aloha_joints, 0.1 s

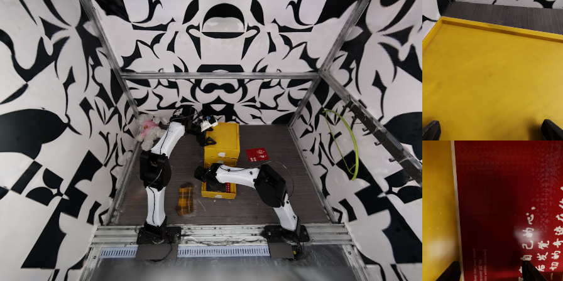R joints 62 124 91 -59 15 64, 231 22 26, 20 -15 -97, -8 -99 14, 53. L joints -15 118 113 -53 49 52, 439 50 235, 12 -81 -57, -99 -14 -1, 90. Camera -127 76 894, 63 -2 -78, -1 -100 2
[-0.270, 2.066, 1.978, -0.928, 0.853, 0.902, 1.00, 1.079, 2.161, 1.594, -1.034, 0.261, 1.124, 0.59]

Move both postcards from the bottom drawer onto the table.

[-0.271, 2.084, 1.968, -0.913, 0.831, 0.889, 1.00, 1.076, 2.164, 1.591, -1.040, 0.257, 1.121, 0.60]
